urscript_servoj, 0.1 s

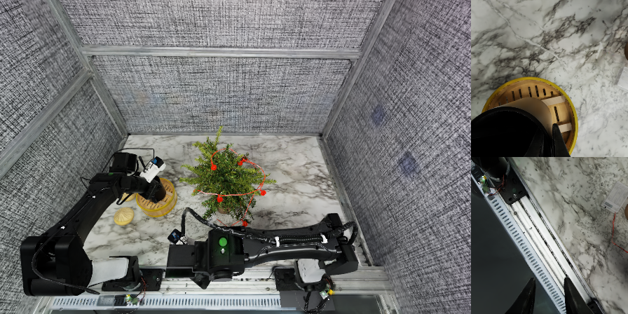R joints 94 92 93 -75 12 36, 7 38 215, 18 29 -94, 84 -54 -1, 29. L joints 1 74 54 -42 19 30, 307 253 137, 45 -32 -83, -57 -82 0, 10. Camera -138 -51 860, 64 -1 -77, -1 -100 1
servoj([1.6418, 1.6059, 1.6316, -1.3082, 0.2151, 0.6206]) # right
rq_move(177) # right
servoj([0.0103, 1.2880, 0.9418, -0.7353, 0.3236, 0.5292]) # left
rq_move(229) # left

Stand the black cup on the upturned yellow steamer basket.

rq_move(175) # right
servoj([0.0102, 1.2933, 0.9382, -0.7325, 0.3237, 0.5290]) # left
rq_move(255) # left
